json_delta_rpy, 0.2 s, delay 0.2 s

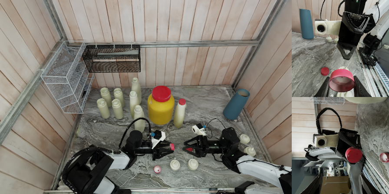R 184 -53 193, 2 100 -6, 3 -6 -100, 62. L 192 16 156, 6 -99 -10, -98 -8 19, 38. Camera -139 101 911, 66 4 -75, 3 -100 -3

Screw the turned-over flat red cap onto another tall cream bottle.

{"right": {"position": {"x": -0.9, "y": 0.7, "z": -0.2}, "rotation": {"roll": 0.0, "pitch": -0.1, "yaw": 0.2}}, "left": {"position": {"x": -0.8, "y": 0.3, "z": -1.6}, "rotation": {"roll": -0.1, "pitch": -0.1, "yaw": -0.1}, "grip": 0.00}}
